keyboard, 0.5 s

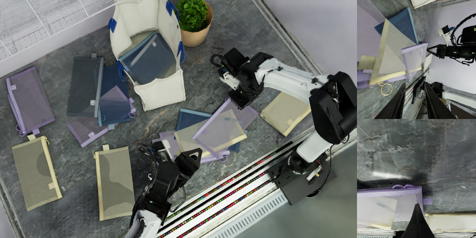R 216 977 321, 5 100 -5, 77 0 64, 0. L 53 926 127, 58 51 64, 34 -86 38, 37. Camera 1010, 0 97 26, 100 0 0

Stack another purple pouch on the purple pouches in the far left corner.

R> d5 f12 s6 k1 l1 L> f1 w1
